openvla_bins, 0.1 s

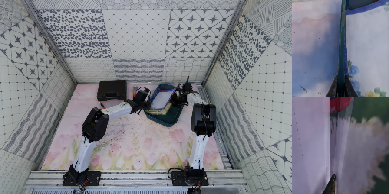R 170 41 1016, -63 18 76, 62 71 34, 20. L 17 54 1012, 42 0 91, 89 19 -41, 8. Camera 890, 0 -62 -78

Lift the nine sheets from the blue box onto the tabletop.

129 129 129 126 131 126 136 128 128 128 128 128 128 9
